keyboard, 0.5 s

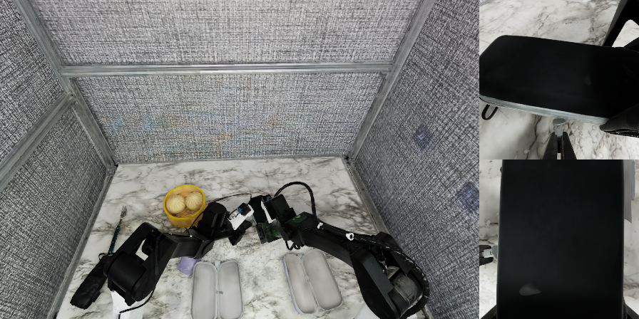R 117 814 428, -19 88 44, 93 2 37, 81. L 37 815 445, 77 46 43, 49 0 -87, 4. Camera 864, 0 72 69, 100 -1 0

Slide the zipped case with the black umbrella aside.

R> d10 r27 s1 q16 x41 L> a24 r28 w11 e10 x4
